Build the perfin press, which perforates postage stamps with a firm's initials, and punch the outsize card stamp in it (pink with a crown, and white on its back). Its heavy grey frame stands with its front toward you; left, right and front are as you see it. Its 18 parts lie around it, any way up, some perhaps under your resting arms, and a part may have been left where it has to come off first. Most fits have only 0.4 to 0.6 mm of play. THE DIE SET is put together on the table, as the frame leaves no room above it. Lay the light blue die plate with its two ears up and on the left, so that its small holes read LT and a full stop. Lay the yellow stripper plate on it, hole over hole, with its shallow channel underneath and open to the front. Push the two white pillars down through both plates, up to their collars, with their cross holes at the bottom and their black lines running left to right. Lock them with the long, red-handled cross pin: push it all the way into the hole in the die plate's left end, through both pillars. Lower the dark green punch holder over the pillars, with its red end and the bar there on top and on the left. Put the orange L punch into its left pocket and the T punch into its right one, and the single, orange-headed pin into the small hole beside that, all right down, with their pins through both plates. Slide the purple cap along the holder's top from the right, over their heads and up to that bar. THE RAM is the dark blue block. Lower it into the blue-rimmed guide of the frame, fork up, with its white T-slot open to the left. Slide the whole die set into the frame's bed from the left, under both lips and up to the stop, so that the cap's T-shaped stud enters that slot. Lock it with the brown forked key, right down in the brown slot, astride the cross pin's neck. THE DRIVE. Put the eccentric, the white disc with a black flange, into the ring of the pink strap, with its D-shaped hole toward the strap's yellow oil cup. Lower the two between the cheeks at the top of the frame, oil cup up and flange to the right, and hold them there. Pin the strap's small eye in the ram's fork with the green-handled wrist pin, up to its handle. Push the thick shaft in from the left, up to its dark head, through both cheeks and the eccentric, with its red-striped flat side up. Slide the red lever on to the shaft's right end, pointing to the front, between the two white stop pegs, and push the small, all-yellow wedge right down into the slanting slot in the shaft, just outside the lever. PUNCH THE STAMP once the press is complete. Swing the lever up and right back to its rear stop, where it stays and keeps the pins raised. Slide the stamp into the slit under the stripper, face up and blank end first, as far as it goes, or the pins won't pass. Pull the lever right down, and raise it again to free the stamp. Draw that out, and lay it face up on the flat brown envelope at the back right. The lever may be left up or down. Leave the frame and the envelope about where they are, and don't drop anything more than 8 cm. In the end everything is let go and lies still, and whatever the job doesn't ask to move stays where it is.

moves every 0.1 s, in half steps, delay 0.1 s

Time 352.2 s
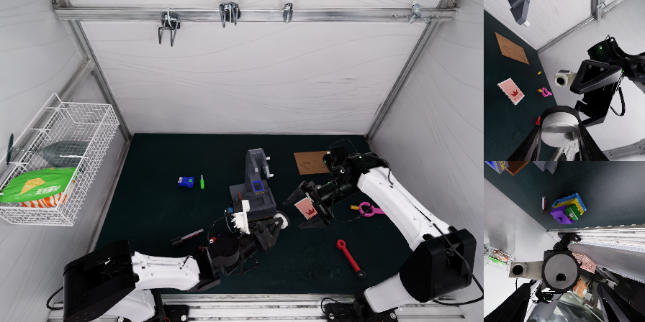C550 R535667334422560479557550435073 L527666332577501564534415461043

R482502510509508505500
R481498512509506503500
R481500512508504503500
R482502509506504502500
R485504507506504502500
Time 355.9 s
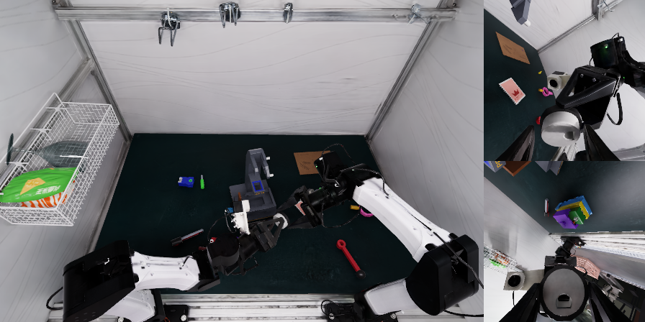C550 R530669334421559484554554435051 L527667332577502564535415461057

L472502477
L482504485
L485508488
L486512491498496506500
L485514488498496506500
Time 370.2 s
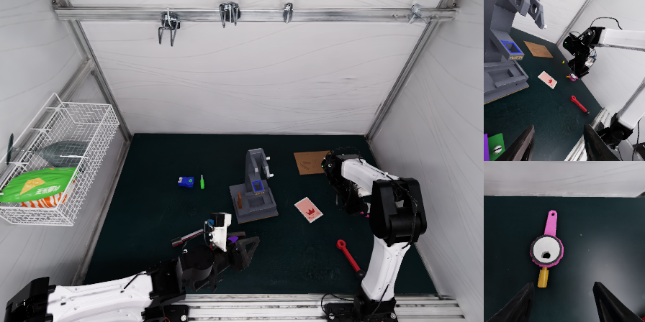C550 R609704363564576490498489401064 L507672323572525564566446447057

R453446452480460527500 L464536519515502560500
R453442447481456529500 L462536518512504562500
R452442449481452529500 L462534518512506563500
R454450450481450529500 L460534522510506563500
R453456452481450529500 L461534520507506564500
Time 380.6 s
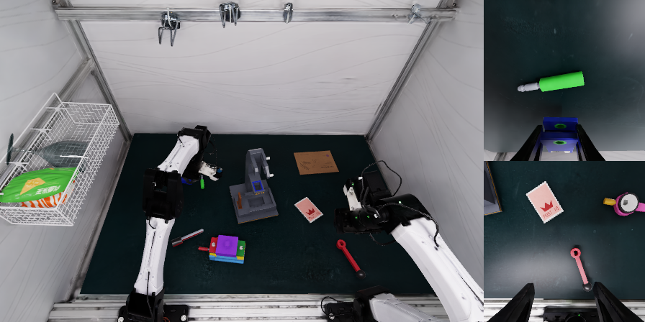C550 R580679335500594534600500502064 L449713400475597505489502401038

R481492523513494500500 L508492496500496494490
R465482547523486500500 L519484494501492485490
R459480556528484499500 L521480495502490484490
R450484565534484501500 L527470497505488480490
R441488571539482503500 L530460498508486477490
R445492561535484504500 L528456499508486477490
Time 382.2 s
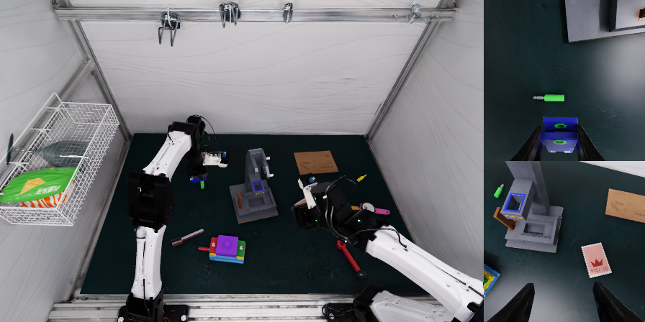C550 R545681350472571565592501539064 L466695393518598511511509401038

R431510503531484515500 L561428494516488455490
R441510500526486511500 L553442493513490462490
R441518494525486513500 L558434493515492458490
R443522495528486516500 L563432490516492455490
R451526489525488513500 L557442488513494458490
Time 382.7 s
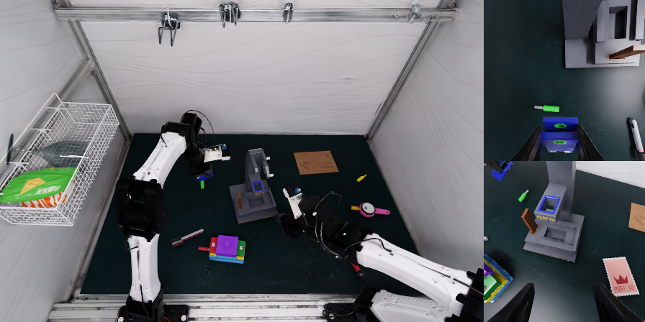C550 R535685348462562568588502548064 L472687390534593517519511403038

R467510497519494511500 L567432485514496454490
R483484511518500510500 L574424483515496450490
R493478514516502510500 L565436484513498458490
R497488509511502506500 L570432480513500456490
R500494506508502503500 L576432478514500454490
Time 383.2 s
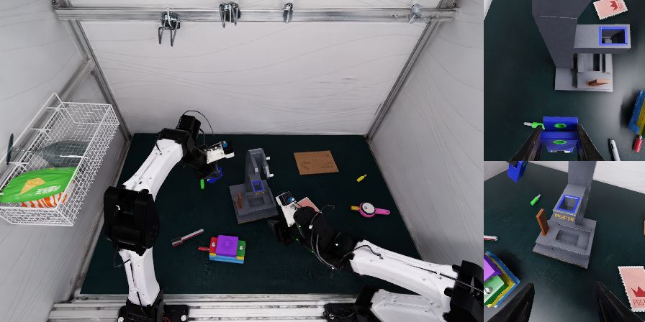C550 R530688347456556570585502553064 L481679384552583521525509404038

R502498505508502503500 L565444478510500459490
R503500503 L574442477510502459490
L577446478510502459490
L578454476508504460490
R497496501 L574460481507504467490
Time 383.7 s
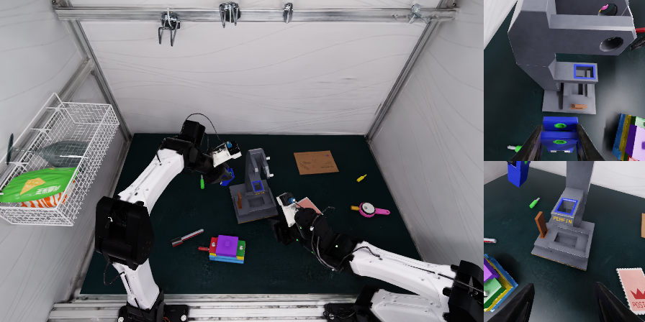C550 R530688347456553572585501552064 L494673376568570521527503404038

L566462493508504471490
L558468499509502475490
L549472500507502479490
L542472500507502481490
L535472502508502482490
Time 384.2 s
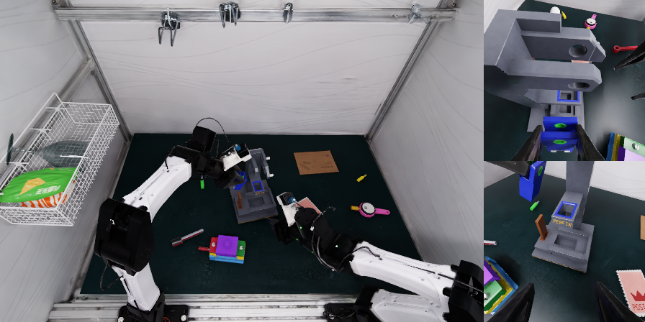C550 R530688348455553572586501552064 L503673374574565520527499404038

L534474501508504484490
L532476499508504484490
L532474499508504484490
L530478500507504486490
L525476500508504488490
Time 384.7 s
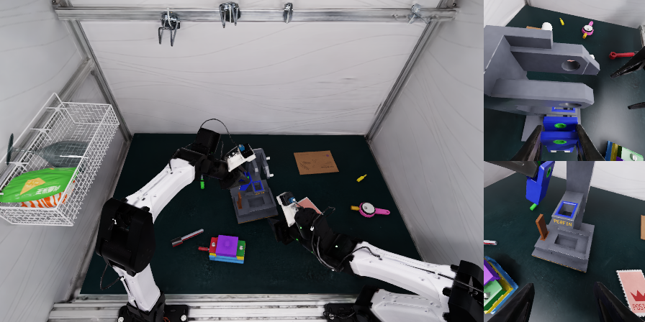C550 R530688348455553572585501552064 L506673373576562519527497404038

L520476503510504489490
L516478503510504489490
L513478505510502491490
L513478505508502490490
L513478505508502490490
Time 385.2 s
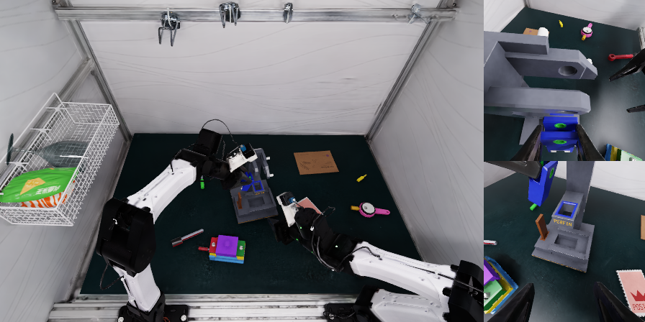C550 R530688348455553572585501552064 L507672373577561519526497404038

L512478502508504490490
L508482501506502494490
L504486499506502496490
L502492501
hold
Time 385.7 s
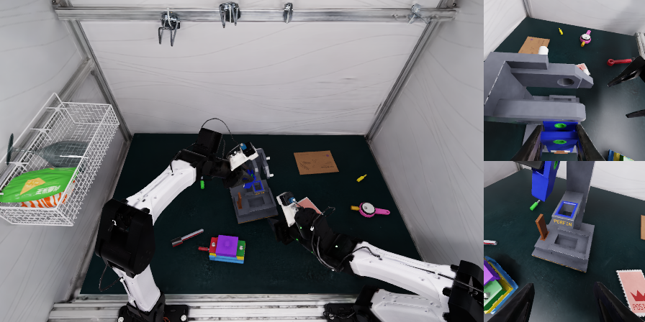C550 R530688348455553572585501552064 L509669373580557521525500403038

L498504499
L498506499
L498504499
hold
hold
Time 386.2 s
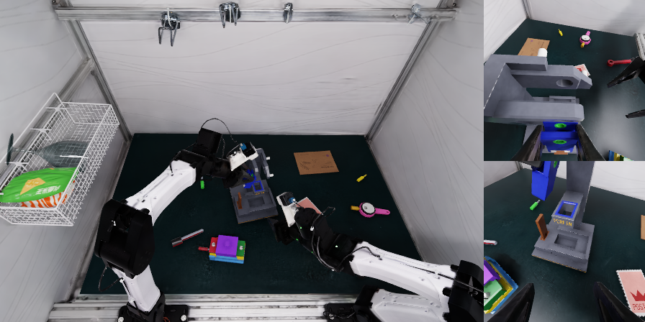C550 R530688347455553572585501552064 L509669373580557520525500403038

L513500505501500496490
L526500509503500492490
L532500511502500488490
L532508511501500490490
L530512511501500490490
L532514511501502490490
L534514512503502491490
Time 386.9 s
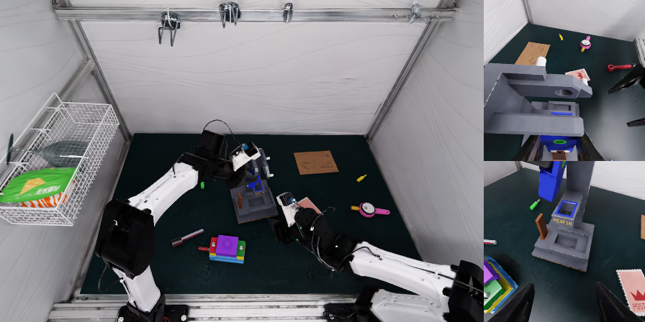C550 R530688347456553572585501552064 L512670373582554522526499404038

L534512512503504491490
L528512510505504493490
L524512510505504493490
L523510508505504493490
L521508507504504495490
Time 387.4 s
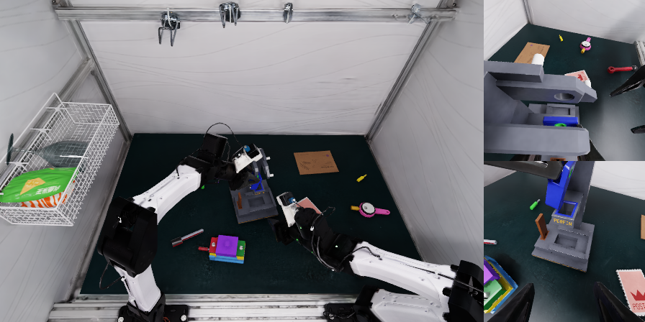C550 R530688347456553572585501552065 L514672374582552522527498404038

L519506507504504495490
L519506507503504497490
L519506507503504497490
L518504508503504497490
L514502507503504497490
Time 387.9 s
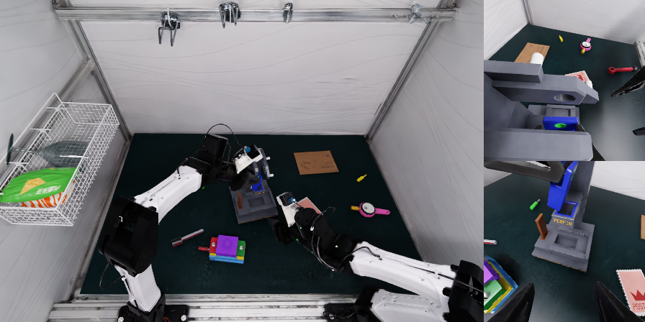C550 R530688347456553572585501552065 L515673374583552521526497404038

L511496506505502498490
L509496505
L509496505
L509494505
L507496505
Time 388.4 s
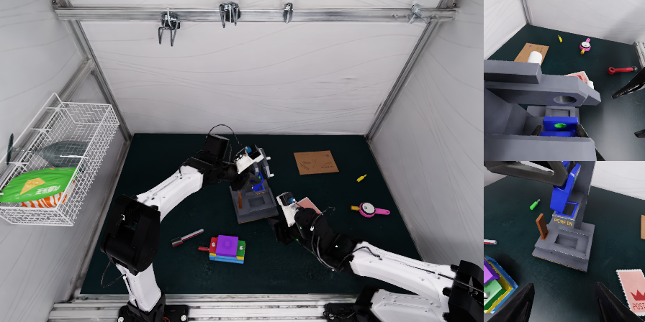C550 R530688347456553572585501552065 L516674374583551521526497403038

L507496505
L505494504
L505496504
L505494504
L505494504
L503496503
